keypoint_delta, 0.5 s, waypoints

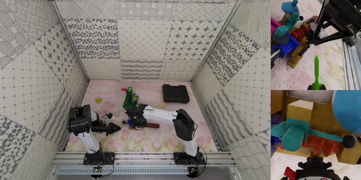R 39 823 318, 0 100 0, 99 0 10, 58. L -110 814 297, 98 21 6, 17 -62 -77, 9. Camera 888, 1 77 64, 100 -2 0

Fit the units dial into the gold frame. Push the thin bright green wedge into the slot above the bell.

R498516501544500501463499493 L500500500499505507502494493
